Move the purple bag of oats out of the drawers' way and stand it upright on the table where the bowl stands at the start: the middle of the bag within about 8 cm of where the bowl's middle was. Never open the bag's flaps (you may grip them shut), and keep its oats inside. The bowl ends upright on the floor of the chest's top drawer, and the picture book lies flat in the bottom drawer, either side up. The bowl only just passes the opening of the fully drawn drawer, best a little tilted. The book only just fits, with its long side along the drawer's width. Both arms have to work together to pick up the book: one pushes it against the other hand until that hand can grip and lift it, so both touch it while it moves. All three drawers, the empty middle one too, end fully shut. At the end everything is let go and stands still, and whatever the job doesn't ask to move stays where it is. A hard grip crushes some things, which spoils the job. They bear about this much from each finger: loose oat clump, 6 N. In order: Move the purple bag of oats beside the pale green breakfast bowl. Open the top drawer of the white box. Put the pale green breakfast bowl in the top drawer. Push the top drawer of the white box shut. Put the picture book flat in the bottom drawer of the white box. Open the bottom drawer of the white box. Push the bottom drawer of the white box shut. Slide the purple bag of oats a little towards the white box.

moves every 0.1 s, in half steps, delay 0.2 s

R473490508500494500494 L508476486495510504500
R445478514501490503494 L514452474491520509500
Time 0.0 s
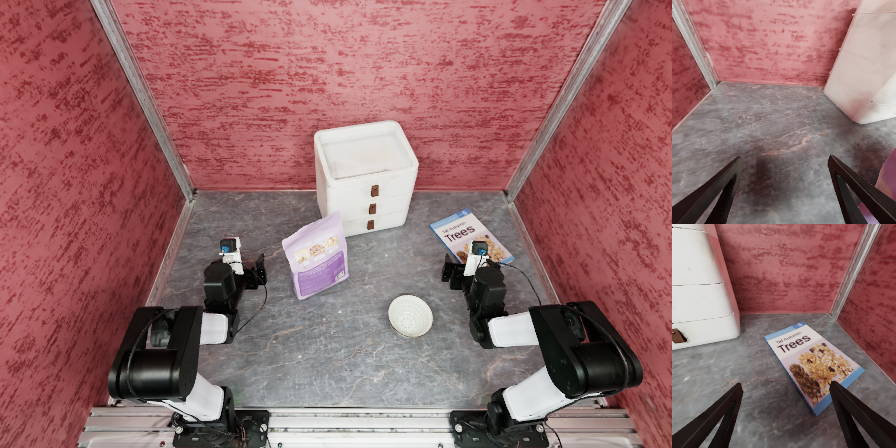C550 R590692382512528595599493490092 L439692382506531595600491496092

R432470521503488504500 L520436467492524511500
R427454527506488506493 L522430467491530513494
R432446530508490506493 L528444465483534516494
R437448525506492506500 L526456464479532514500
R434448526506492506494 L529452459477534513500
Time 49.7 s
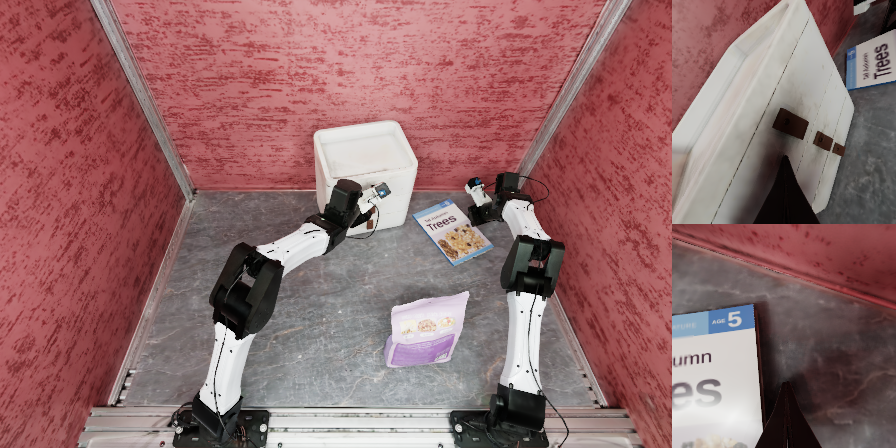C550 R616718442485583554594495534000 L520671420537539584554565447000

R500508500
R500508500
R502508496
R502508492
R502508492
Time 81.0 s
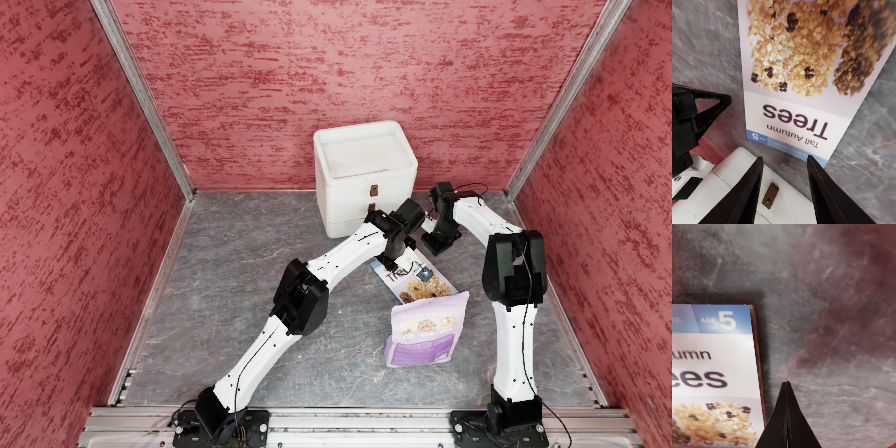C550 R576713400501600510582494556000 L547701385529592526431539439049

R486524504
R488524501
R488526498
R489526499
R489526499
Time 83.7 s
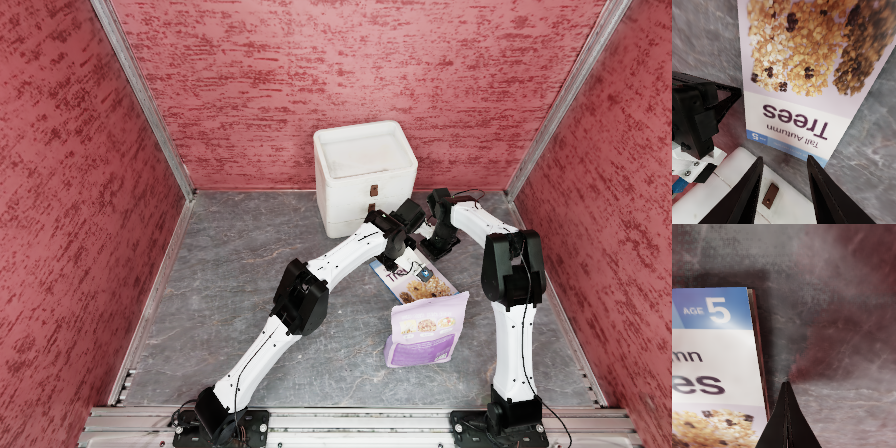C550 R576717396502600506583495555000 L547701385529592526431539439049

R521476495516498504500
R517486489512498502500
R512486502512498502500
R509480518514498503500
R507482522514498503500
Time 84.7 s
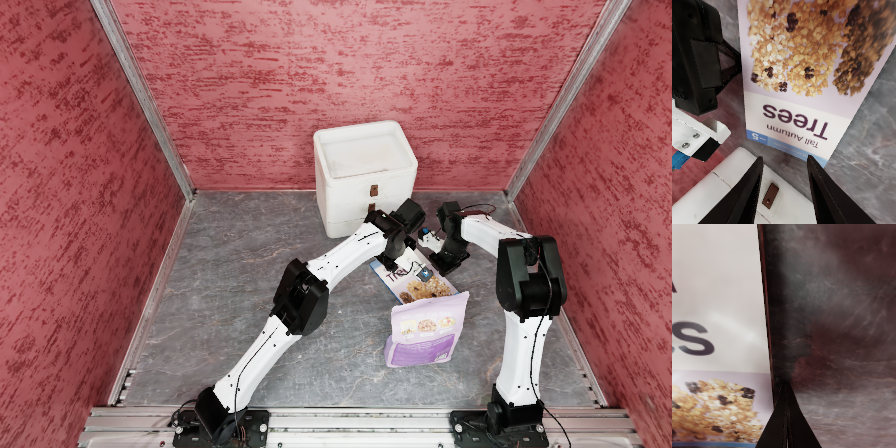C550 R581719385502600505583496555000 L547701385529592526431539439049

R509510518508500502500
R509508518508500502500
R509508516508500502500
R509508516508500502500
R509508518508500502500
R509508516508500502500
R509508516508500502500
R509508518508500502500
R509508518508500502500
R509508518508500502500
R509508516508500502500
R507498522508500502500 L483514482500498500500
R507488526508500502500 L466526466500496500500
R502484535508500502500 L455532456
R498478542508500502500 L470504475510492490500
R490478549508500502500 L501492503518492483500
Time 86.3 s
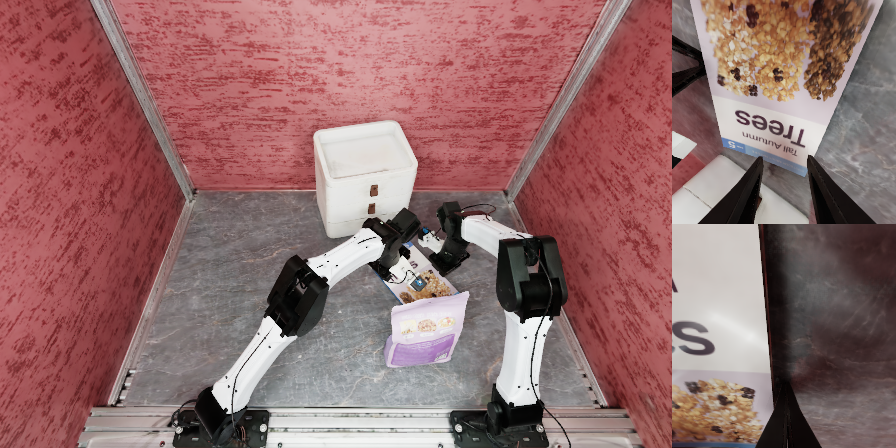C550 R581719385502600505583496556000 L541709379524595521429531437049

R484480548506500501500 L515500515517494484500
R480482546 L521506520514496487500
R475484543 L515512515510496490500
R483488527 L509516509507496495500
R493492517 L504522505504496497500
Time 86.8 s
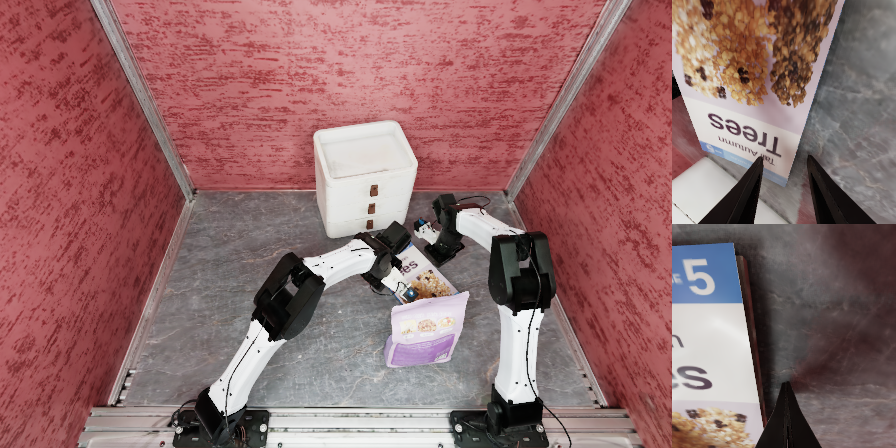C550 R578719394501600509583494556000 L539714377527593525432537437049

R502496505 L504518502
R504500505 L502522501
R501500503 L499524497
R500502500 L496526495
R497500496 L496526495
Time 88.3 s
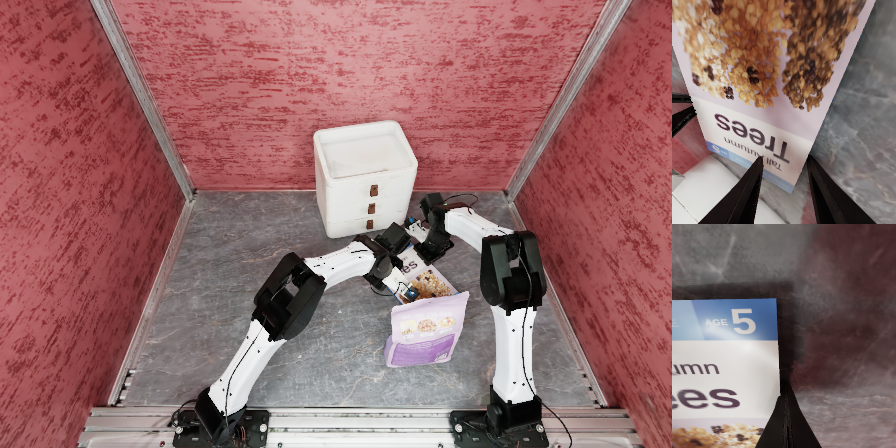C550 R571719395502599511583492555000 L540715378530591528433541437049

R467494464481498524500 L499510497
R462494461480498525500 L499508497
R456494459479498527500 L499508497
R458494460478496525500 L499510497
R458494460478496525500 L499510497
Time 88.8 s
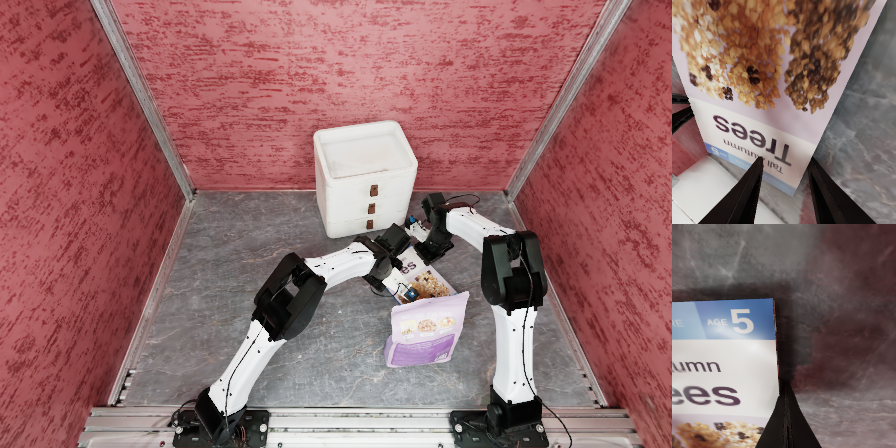C550 R571719394497600510584497554000 L540715378529592528434540437049

R458494460479496523500 L499510497
R458494460482496522500 L499510497
R458494460482496522500 L499510497
R458494460482496522500 L499510497
R458494460482496522500 L499508497
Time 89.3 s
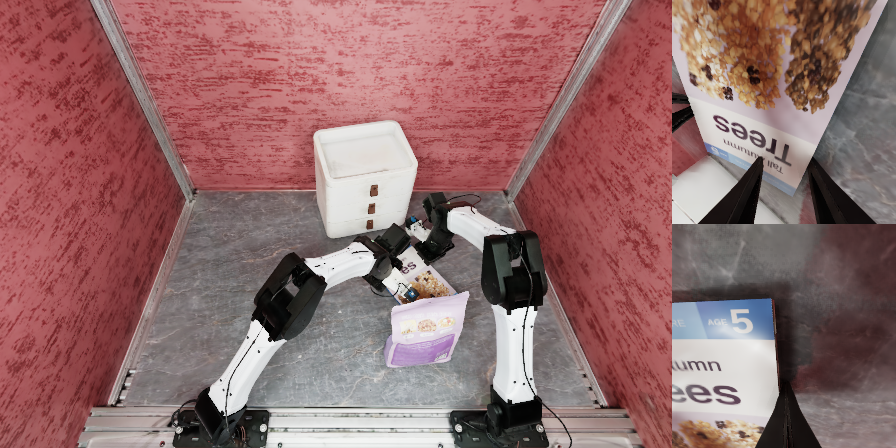C550 R571719394496600508584499554000 L540715378529592528434540437049

R458494460483496520500 L499510497
R458494460483496520500 L506506501
R458494460483496520500 L512504507
R458494460483496520500 L516498508
R459494462483496520500 L521490511
R461494463483496520500 L521482511
R461494463483496518500 L521472511503500495500
R463494467483496518500 L524458510505502491500
R466494471487496516500 L527442512507502490500
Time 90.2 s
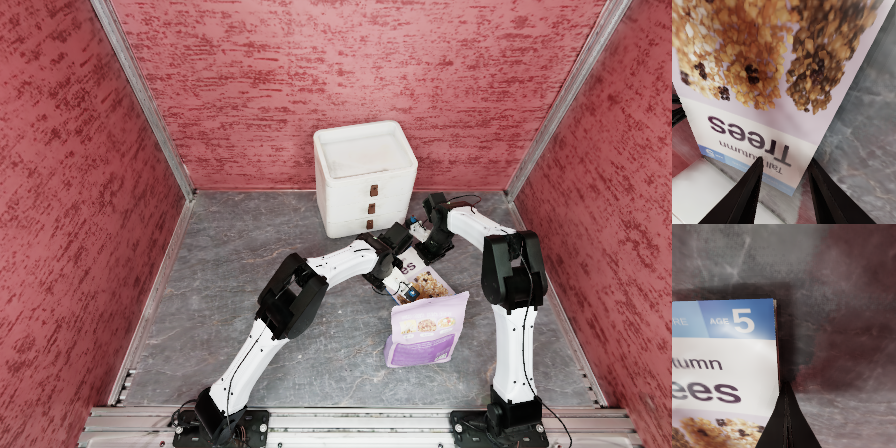C550 R570719393494600507584502554000 L539716378524594525432535435049

R468494474488496514500 L530426516509502487500
R474494481492496511500 L534410521511502483500
R482494488495496509500 L539398525515502481500
R486494492496498507500 L544388528517502477500
R489496499 L547398532519502476500
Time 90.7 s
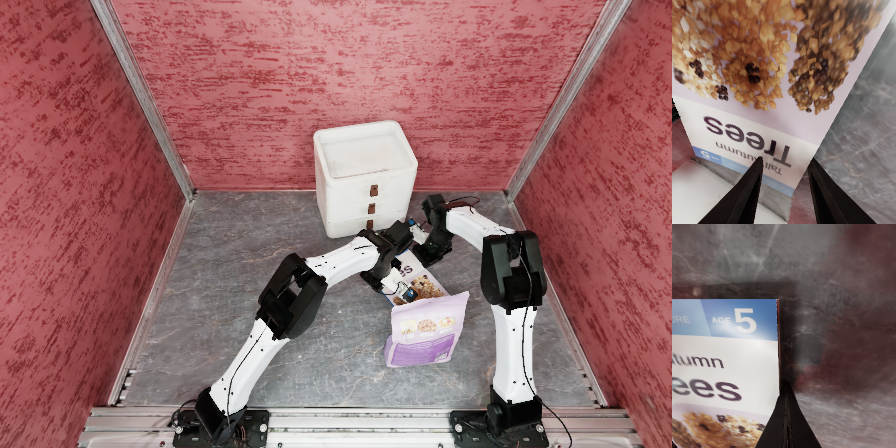C550 R567719390489599501584509554000 L536714375518596520430527433049

R493496501 L550410533520502475500
R495496502 L551420536521502473500
R496496503 L551424536521502473500
R498496504 L553424537522502471500
R498496504 L553424537522502471500
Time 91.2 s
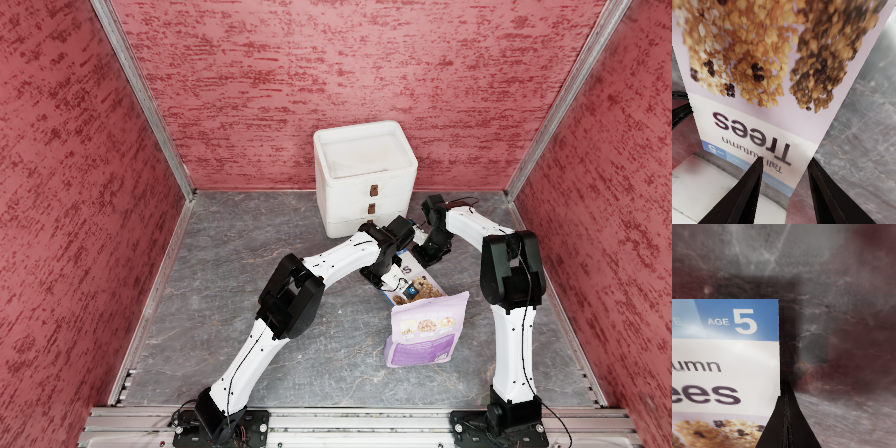C550 R566718389486599499583512554000 L535710374516597518430524433049

R498496504 L553428537522502471500
R498496504 L553428537522502471500
R498496504 L553428537522502471500
R498496504 L551430536521502473500
L551432536521502473500
L551432536521502473500
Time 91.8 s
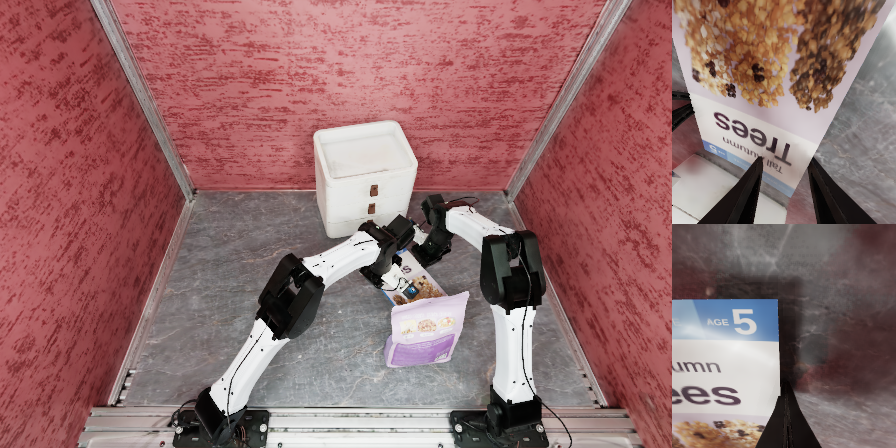C550 R566718389486599499583512554000 L535709374516597518430524433050

L551436536521502473500
L551436536521502473500
R500500500501498498490 L546436533523492460500
L541434533525484450500
L538436531526476439500
L537438533524472433500
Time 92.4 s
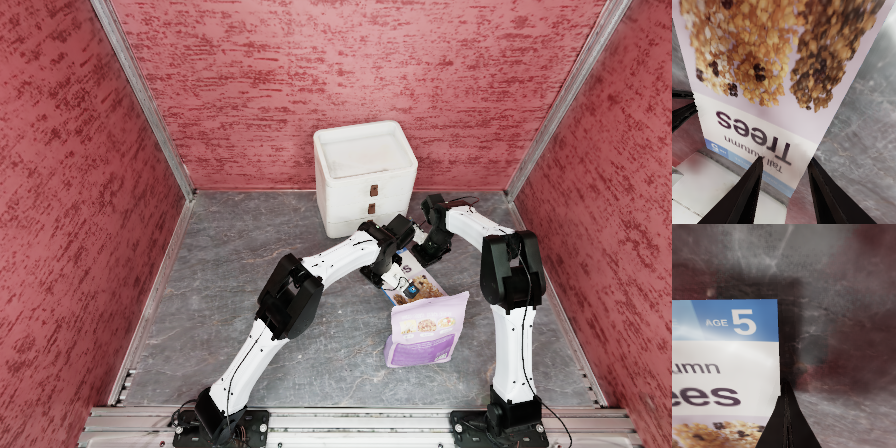C550 R565718389486599499583512554000 L535708374518596520432527432050

R503500504 L536444535522470433500
R504500505 L536448535520468432500
R504500505 L535448532520468432500
R504500505 L532444533520468432500
R504500505 L528438533520468432500
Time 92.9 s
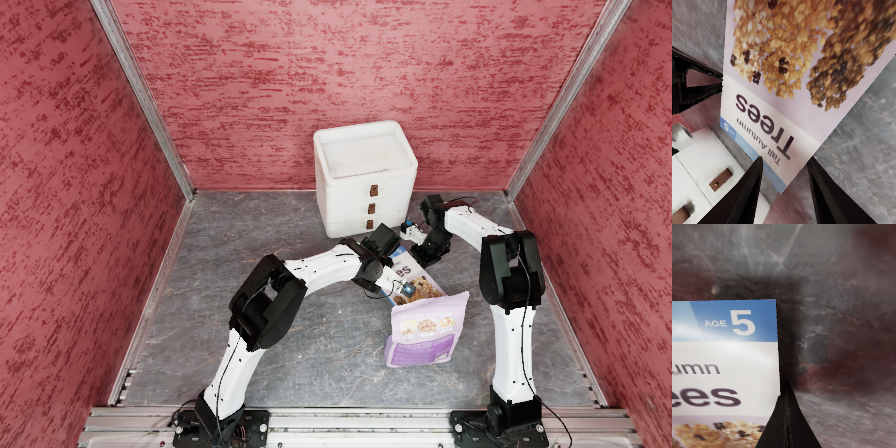C550 R565718389486599499583512555000 L533707373534588532453545424050

R504500505 L526434532520468432500
R504500505 L527430530523472431500
R504502505 L525430529523474431500
R505500503 L525426529528484431500
R504500502 L526422532532492431500
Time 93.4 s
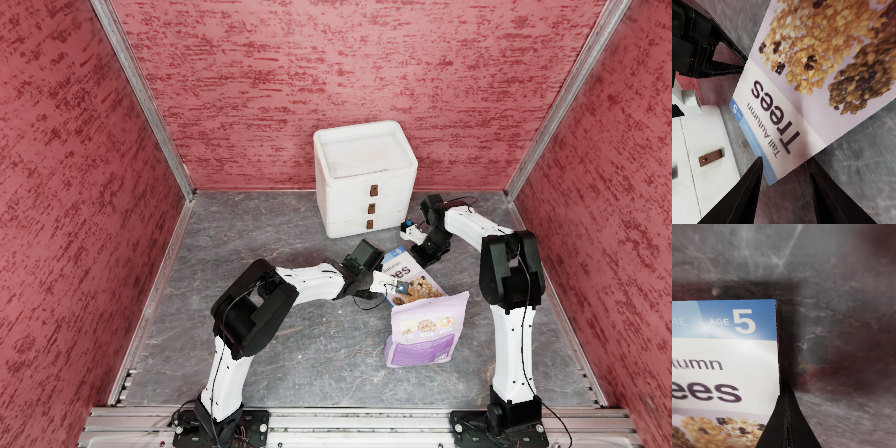C550 R565718389486599499583512555000 L531709373547576544482557420050

R504502500 L530416529538504432500
R504502500 L533410527544512430500
R504500497 L534408525547518432500
R502500496 L535412523549520433500
R497500494 L530426516548522435500
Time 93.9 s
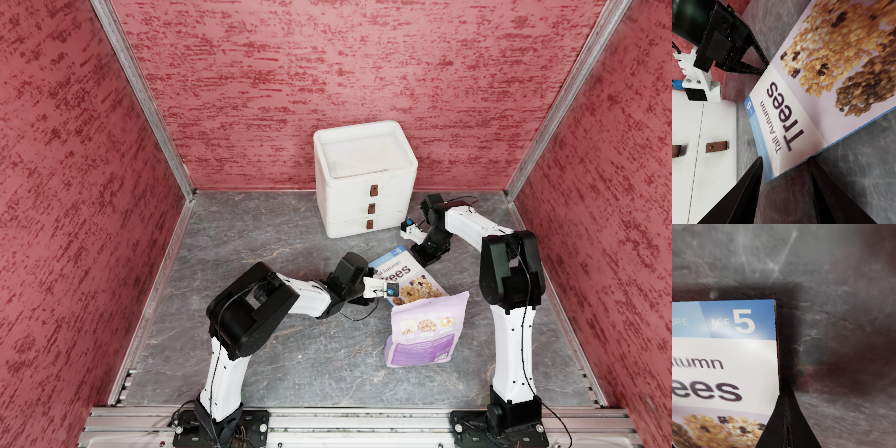C550 R565718390487599501583510555000 L530709374562557554502567426050

R490500488 L525432509548524439500
R485500485494498506500 L521430502548524444500
R480500483494498508500 L520424501548524448500
R477500479492498507500 L520424497548522460500
R475500475492496507500 L516428495546522473500
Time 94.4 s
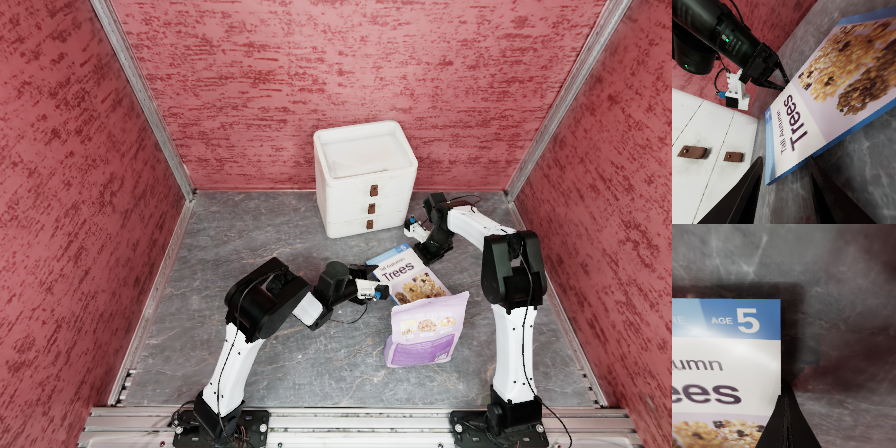C550 R568718392490599504584506554000 L532708377579528554515577438050

R471500473491496509500 L517438493544520489500
R471500473491496509500 L516452495540518505500
R470498475491496509500 L516472495538516522500
R470498475491496509500 L518482496534514534500
R470498475491496509500 L518486496532512542500
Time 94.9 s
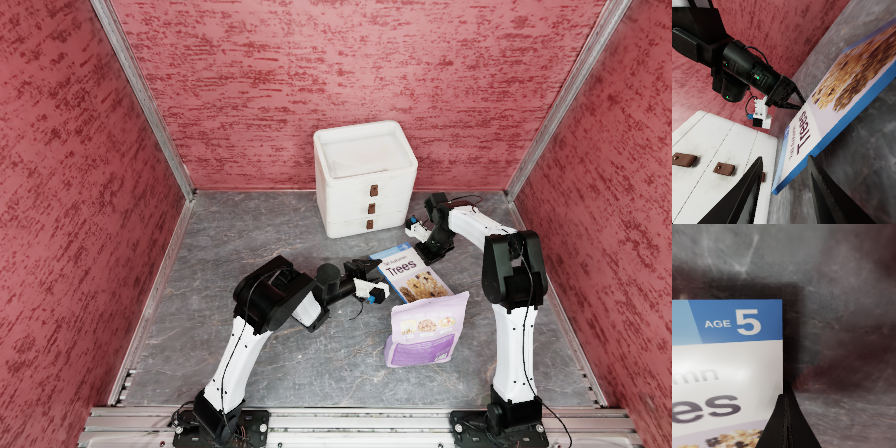C550 R569718393490599504584506553000 L534700377587509549517587453050

R470498475491496509500 L518492496529512547500
R470498475491496509500 L516506495526510550495
R470498475491496509500 L513522493522508552495
R470498475491496509500 L506538492515508553495
R472498476491496509500 L500546491511506551500
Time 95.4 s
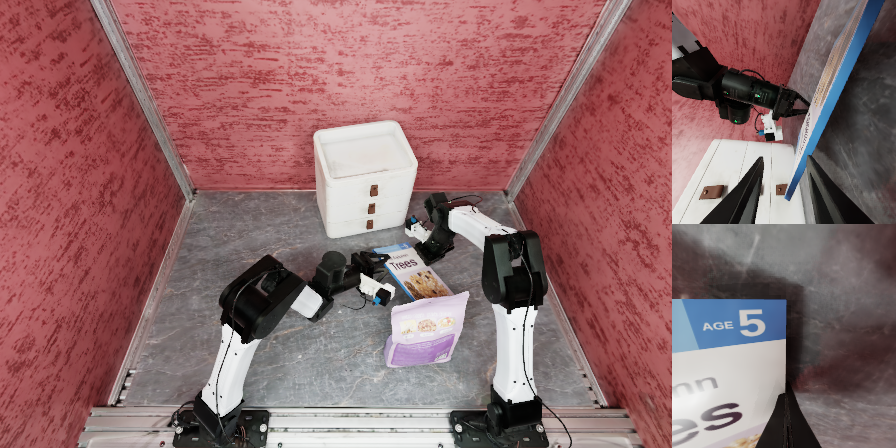C550 R569718392490599504584506553000 L538693377588516545497596472046

R488500484494498503500 L494544494508504545494
R514500499 L489532499507502538495
R524500506503504495500 L488520501505502530492
R523500508503504495500 L490514502503502524494
R520500509504504493500 L490512502502500522491
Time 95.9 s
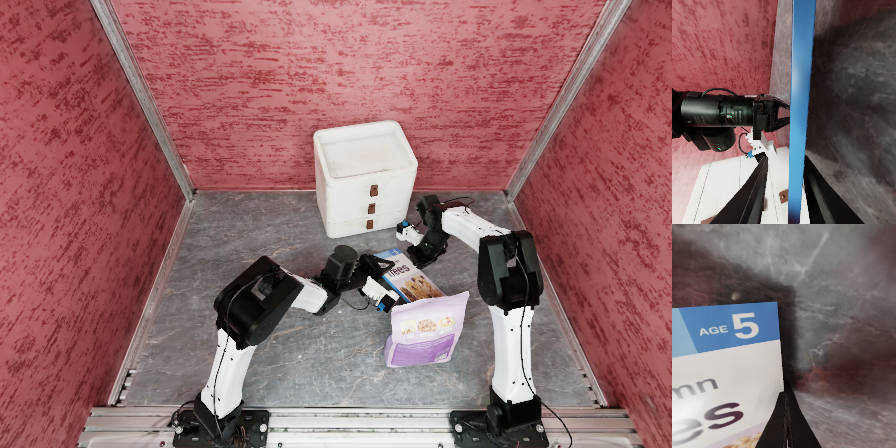C550 R562718388484599498581515557000 L540699375584534542473594479037

R517498511506502494500 L490510502500500521494
R512498511506502494500 L488508501499500520491
R510498510506500494500 L489506499498500517494
R509498509505500496500 L489504499498500517491
R509498509 L489504499498500517493
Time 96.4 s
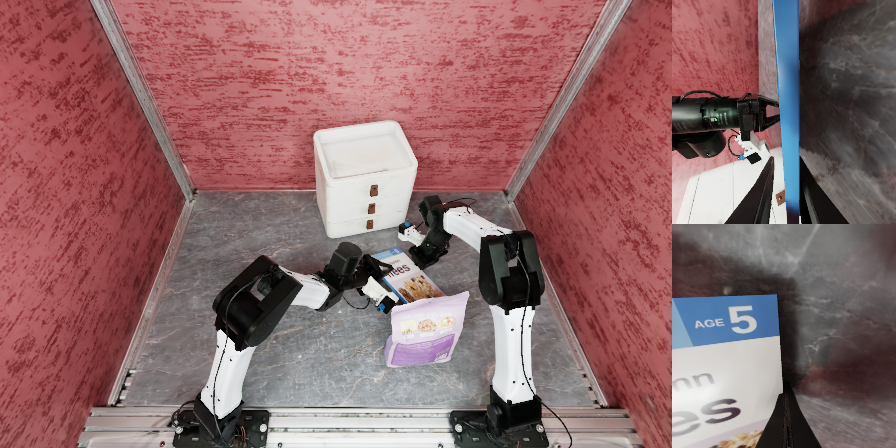C550 R563719388484599497582515556000 L539702376581542540463591479024

R507498508 L491502500497500514480
R506498506 L492498498499500511483
R501498503 L492496498501500507492
R493498501 L488500496501500507492
R493498501 L490500497501500507492
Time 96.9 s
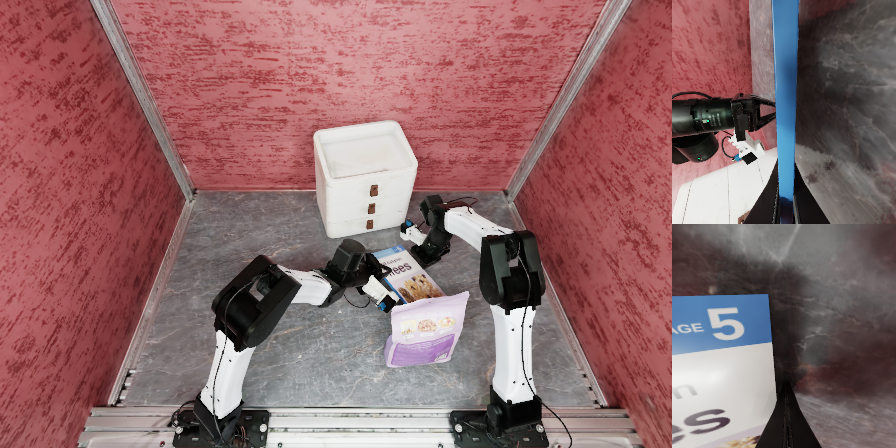C550 R565719389487599499583511555000 L539702376579547539458588477009

R494498499 L490500497502500505492
R493498501 L492504498
R493498501 L495506497
R493498501 L495508497
R495498502 L495508497
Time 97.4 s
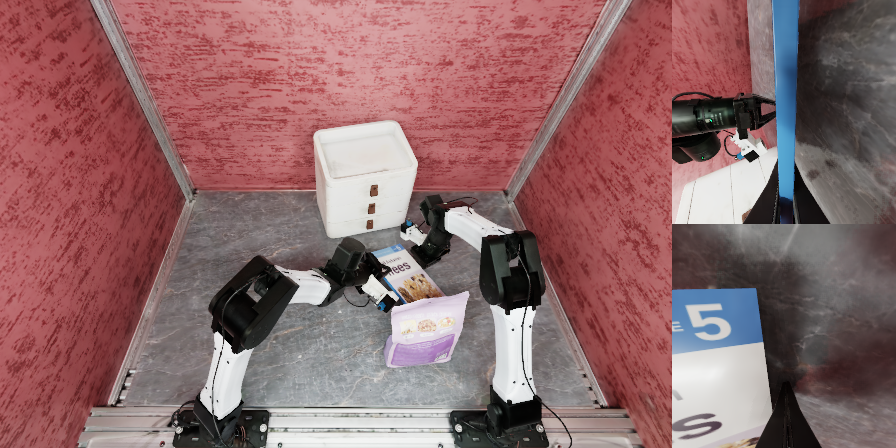C550 R565719389487599499583511555000 L539701376578548539457588479009

R495498502 L495508497
R496498503 L495508497
R496498503 L495508497
L496508498
L497508496
L499508497
L499508497
L499508497
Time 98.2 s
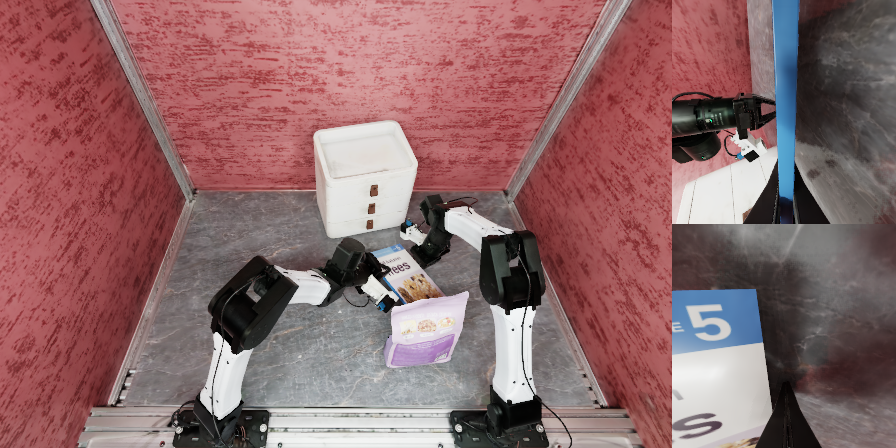C550 R565718389486599499582512555000 L539701376578548540457588479009

L499508497
L499508497
L499506497
L499506497
L499506497
L499506497
L499506497
L499506497
L498506499
L499506497
L499506497
L499506497
R516484508 L485480503
R531464519 L471456507
R531456528506502501514 L457438504497494501492
R527462526510504503507 L448424504500488500492
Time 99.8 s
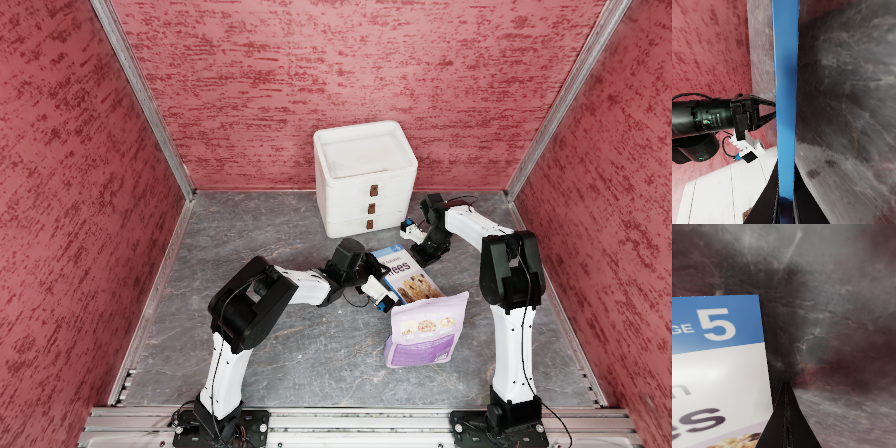C550 R565716390486599500582512556000 L538701376578549539456587478009

R515486506 L443418501503474495492
R504490500 L441414500506464492492
R501490498 L437414503508454489492
R499492497 L434414510509446487492
R484488509515504506507 L431414515509442487492
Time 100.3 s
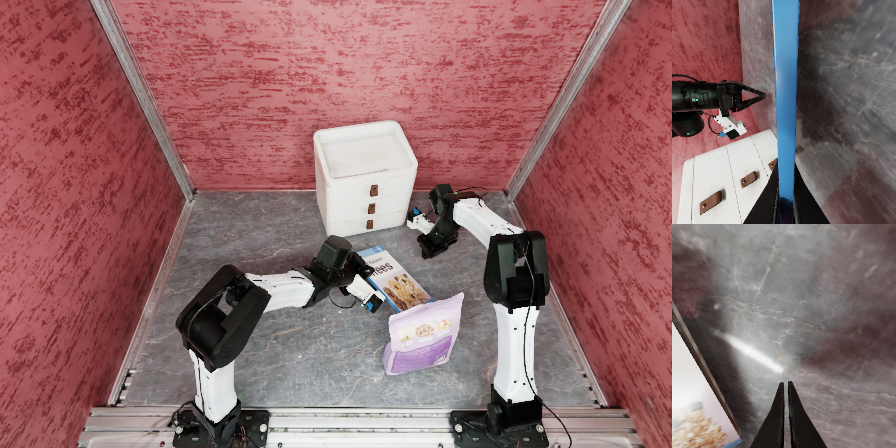C550 R569712394485599504584510554005 L525696372569557545453583469009

R467484519528508511507 L430414517510440485492
R454478527541514513512 L431414515510440485492
R441468543551518516509 L428416512510438485492
R432462556559520518513 L426420508510438485492
R433464562560522518509 L423424504512436486492
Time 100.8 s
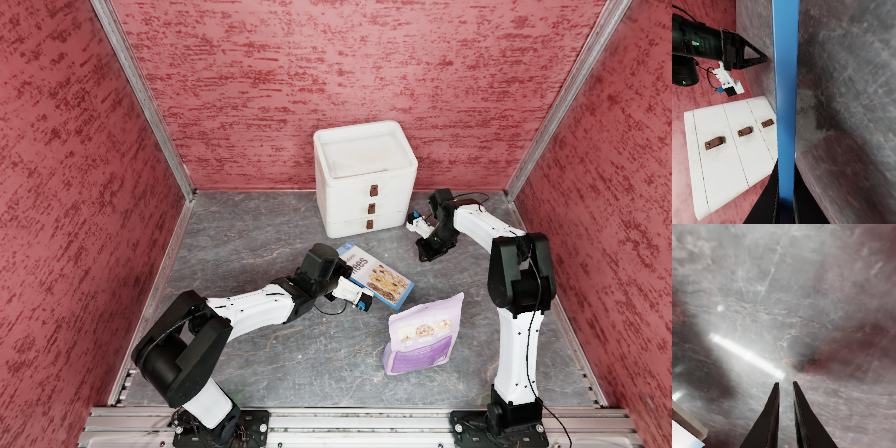C550 R566713393483598512585509552017 L510689369552558563462581456009

R440466566560524518513 L422428502512436486492
R446464568562526519509 L419430500511436488492
R447458569563528518513 L416432496512434486492
R446452568565528519509 L415434493512434486492
R441450573567526520515 L414438488512434486492
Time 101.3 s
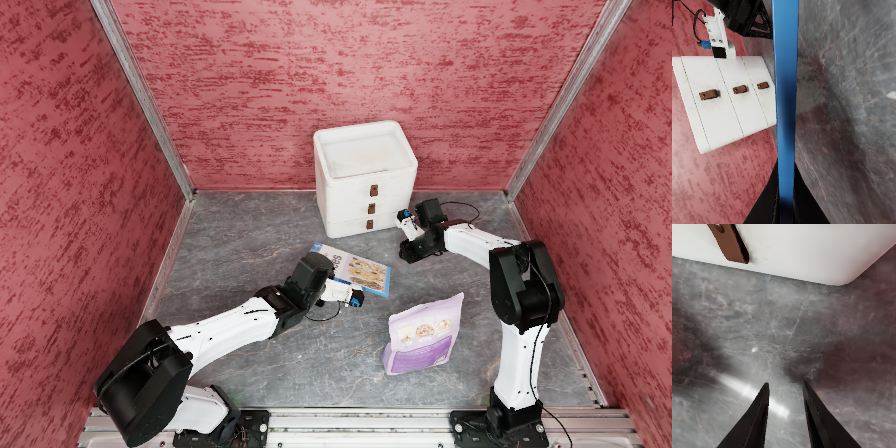C550 R553712398476589539589504545038 L495683365528559576475581447009

R436450573567526522510 L413442485512434486492
R434458574569522523518 L413442485514434487492
R436470570565518523514 L419440486516438488492
R452488556551514518508 L438440494518448487492
R467496550545514517505 L463438505519462485492
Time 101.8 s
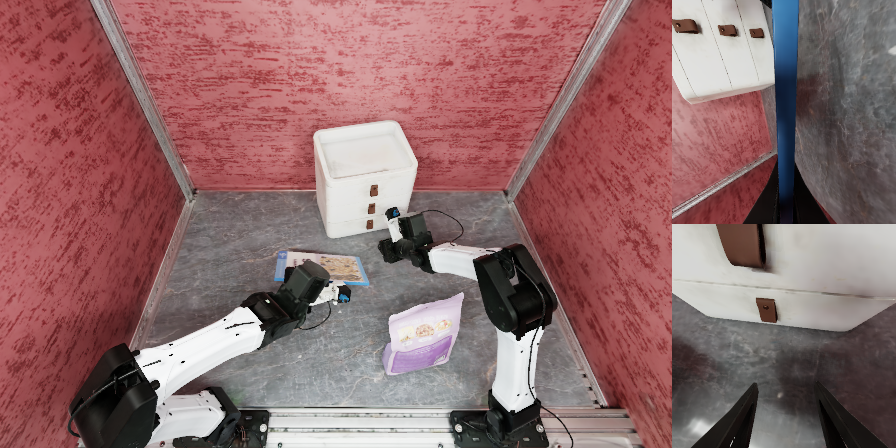C550 R539709406472569567592500538063 L480680359501560580491580440009

R476490546543512516500 L486434518523474483492
R479484543542512515500 L499432522524482481492
R485486537540510514500 L506432523525486482492
R489484533537510515500 L507432524525488482492
R495484531535508514500 L509432525525488482492
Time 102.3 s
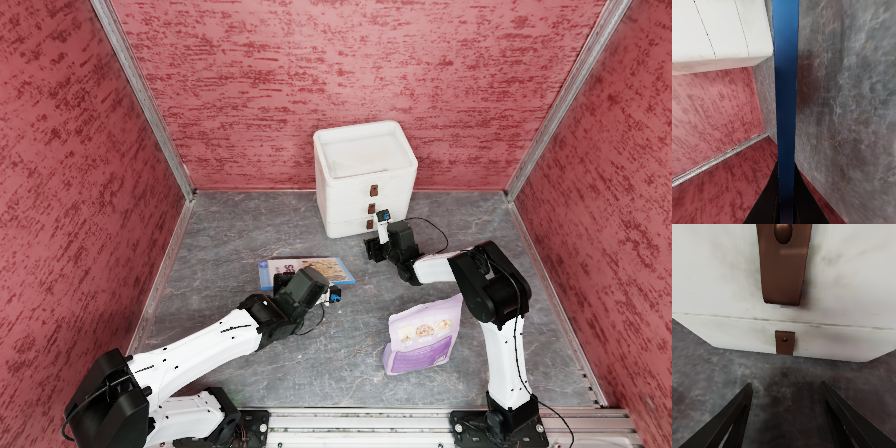C550 R532711413470553579593500536072 L473681356488562578497578438009

R501484523528508511500 L510438524523490483492
R500482521527508510500 L509456518516492486492
R499482522527508510500 L506478510509496491492
R499486524528508511500 L503494504
R499490524528506511500
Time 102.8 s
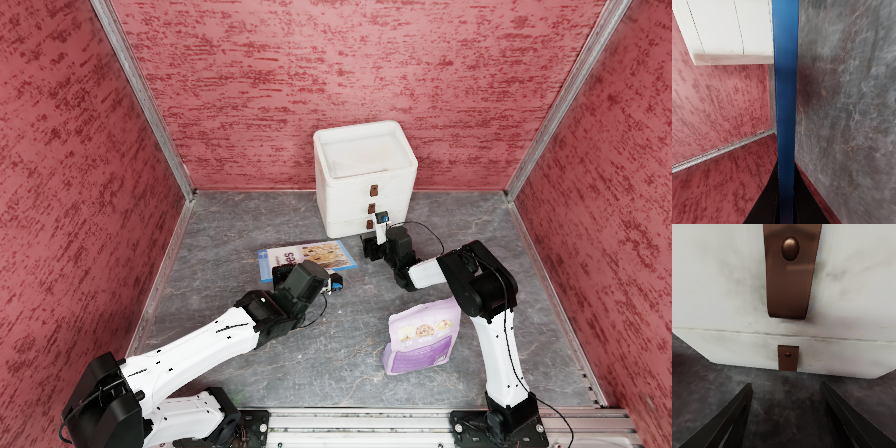C550 R530711417468539586594500535072 L474672359488554583506584446009

R499482520525506509500
R500470518523506508500
R500464516520506506500
R501470514518506505500
R503476511514506503500
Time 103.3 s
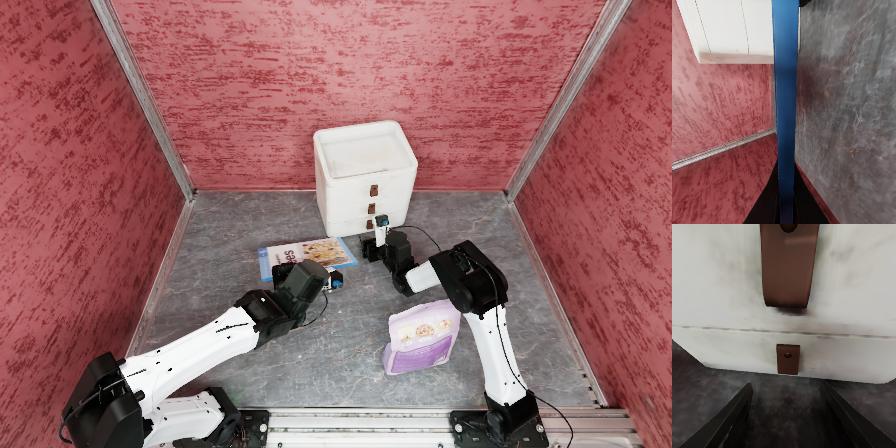C550 R529713419467532589594501535072 L474672360488553584507585447009

R504480509512506504500
R504484509510506503500
R502490505508504502500
R501496503
hold
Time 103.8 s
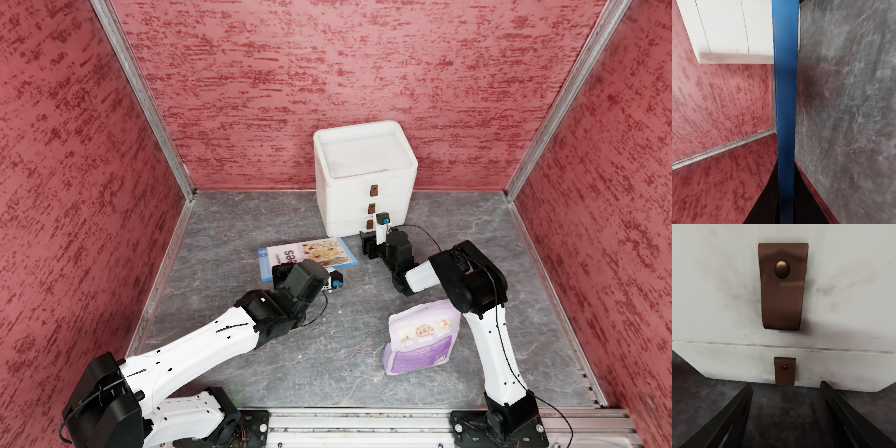C550 R529710420468527591594500533072 L474672360488553584507585447009

hold
hold
hold
hold
R496504503498502499495
